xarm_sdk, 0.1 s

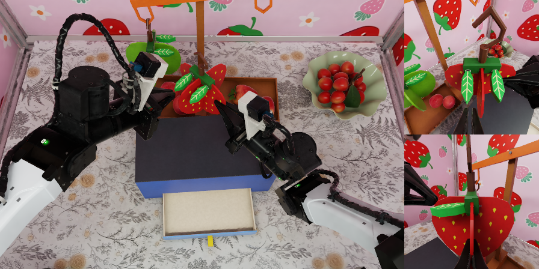R 357 -37 267, 70 70 12, 71 -71 1, 3. L 354 67 306, 62 -67 -42, -73 -69 2, 5. Camera 5 -6 867, 43 1 -90, 0 -100 -1
right.set_servo_cartesian([356.8, -37.3, 266.6, 3.2, -83.1, -138.3])
right.set_gripper_position(23)
left.set_servo_cartesian([353.7, 67.5, 305.5, 177.6, -65.3, -44.4])
left.set_gripper_position(47)

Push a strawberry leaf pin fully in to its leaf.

right.set_servo_cartesian([356.8, -37.4, 266.6, 3.2, -83.1, -138.3])
right.set_gripper_position(0)
left.set_servo_cartesian([362.7, 62.3, 304.2, 178.1, -65.1, -44.4])
left.set_gripper_position(42)
